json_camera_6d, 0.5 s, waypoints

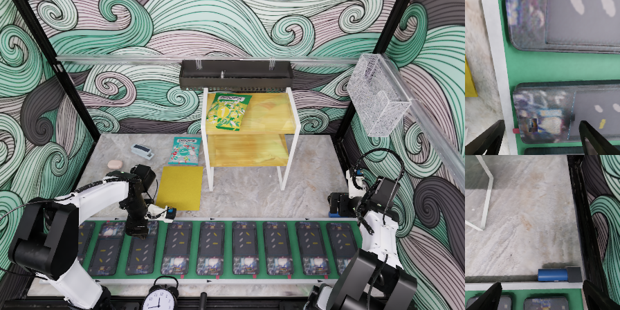R 367 145 858, -1 -5 100, 100 1 2, 90. L -297 241 886, -1 68 73, 4 73 -68, 77. Camera 887, 1 -65 -76
{"right": {"position": [0.367, 0.145, 0.858], "rotation": [0.013, -0.998, -0.055, 1.000, 0.012, 0.015], "gripper": 0.090}, "left": {"position": [-0.297, 0.241, 0.886], "rotation": [0.999, -0.021, 0.036, 0.040, 0.729, -0.684], "gripper": 0.077}}

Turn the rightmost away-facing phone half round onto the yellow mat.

{"right": {"position": [0.367, 0.145, 0.858], "rotation": [0.012, -0.998, -0.056, 1.000, 0.011, 0.017], "gripper": 0.089}, "left": {"position": [-0.300, 0.257, 0.900], "rotation": [0.998, -0.042, 0.054, 0.068, 0.727, -0.684], "gripper": 0.078}}
